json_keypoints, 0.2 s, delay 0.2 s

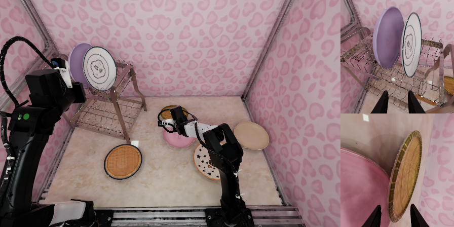R 497 -95 61, 73 8 -68, 68 2 73, 39. L 365 296 449, 93 11 -36, 11 -99 0, 30. Camera -130 -52 873, 64 0 -77, -1 -100 -1
{"right": {"points": [409.3, -104.0, 142.7, 476.5, -95.5, 39.5, 516.5, -94.3, 82.2]}, "left": {"points": [254.3, 283.8, 492.5, 368.1, 271.8, 448.7, 362.5, 321.2, 448.9]}}

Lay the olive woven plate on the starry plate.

{"right": {"points": [421.2, -101.1, 138.1, 496.0, -90.2, 42.5, 524.3, -89.5, 74.1]}, "left": {"points": [254.3, 283.7, 492.5, 368.2, 271.7, 448.8, 362.5, 321.3, 449.0]}}
